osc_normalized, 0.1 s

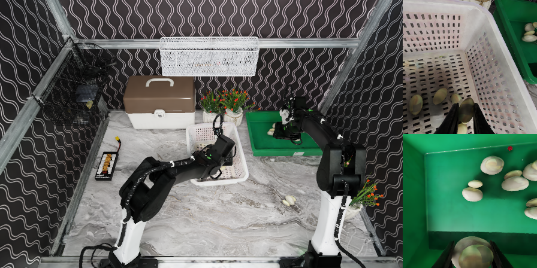R 515 -290 88, 41 10 -91, -2 -99 -12, 41. L 425 -34 81, 69 -28 -66, -16 -96 24, 19. Camera -124 56 884, 63 0 -78, 0 -100 0

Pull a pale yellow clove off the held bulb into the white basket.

[0.026, -0.025, -0.070, 0.007, 0.002, -0.001, 0.31, 0.000, 0.000, 0.003, -0.001, -0.007, 0.001, 0.76]
